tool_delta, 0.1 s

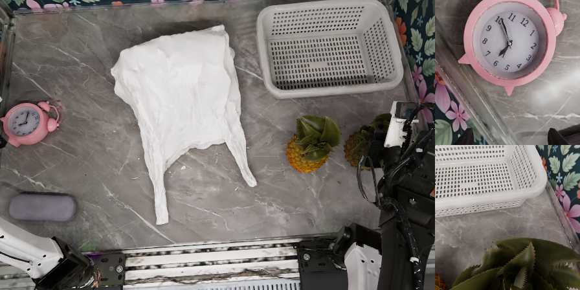R 358 732 271, 13 58 80, 99 -7 -10, 30. L -546 789 280, 10 98 19, 90 -1 -43, 65. Camera 894, -1 95 31, 100 1 0

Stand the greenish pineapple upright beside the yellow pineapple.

R500500500500500500470 L501499503500500500499
